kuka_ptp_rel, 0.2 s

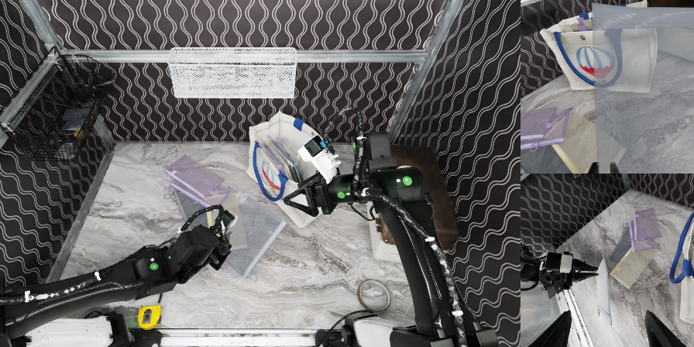R joints 10 73 91 -70 -47 -18, 248 -139 350, 29 79 -54, 76 -53 -37, 70. L joints -61 67 44 -12 -25 -3, 234 32 186, 73 -43 -53, -61 -77 -21, 11. Camera -129 -55 885, 63 0 -78, 0 -100 0

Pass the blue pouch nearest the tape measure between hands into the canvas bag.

R: PTP_REL {A1 0.51, A2 -1.25, A3 -1.63, A4 0.70, A5 0.04, A6 0.47}
R: GRIP(70.8)
L: PTP_REL {A1 0.04, A2 -0.06, A3 0.14, A4 -0.08, A5 0.08, A6 -0.20}
L: GRIP(0.0)
